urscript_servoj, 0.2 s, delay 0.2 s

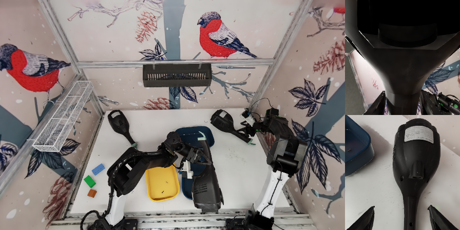R joints -23 129 107 -50 -47 -67, 504 -387 112, 47 59 -66, 78 -62 1, 73. L joints -43 116 67 64 79 110, 213 -120 245, -54 -84 5, 44 -34 -83, 44. Camera -93 43 896, 67 0 -74, -1 -100 0
servoj([-0.3942, 2.2519, 1.8714, -0.8766, -0.8256, -1.1770]) # right
rq_move(51) # right
servoj([-0.7549, 2.0251, 1.1671, 1.1226, 1.3839, 1.9141]) # left
rq_move(130) # left

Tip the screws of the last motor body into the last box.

servoj([-0.7477, 2.0736, 1.1554, 1.0040, 1.3139, 1.6741]) # left
rq_move(255) # left
